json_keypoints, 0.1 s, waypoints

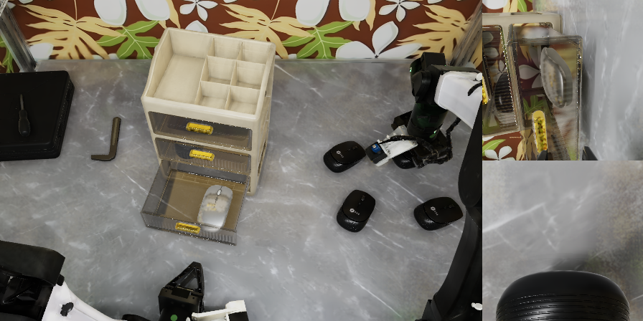R 407 -367 47, 12 -16 -98, 94 34 6, 59. L 139 84 56, 94 -23 -25, -24 7 -97, 21. Camera -125 4 779, 57 0 -82, 0 -100 0
{"right": {"points": [393.1, -347.3, 164.3, 370.1, -380.4, 44.5, 444.5, -353.4, 49.0]}, "left": {"points": [26.0, 112.3, 85.8, 133.9, 86.0, 36.0, 143.7, 82.9, 75.8]}}

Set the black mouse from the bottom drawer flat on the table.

{"right": {"points": [390.9, -346.8, 145.5, 366.7, -378.2, 26.3, 436.5, -353.5, 28.6]}, "left": {"points": [25.6, 111.7, 84.9, 134.0, 85.8, 35.9, 143.5, 82.8, 75.6]}}
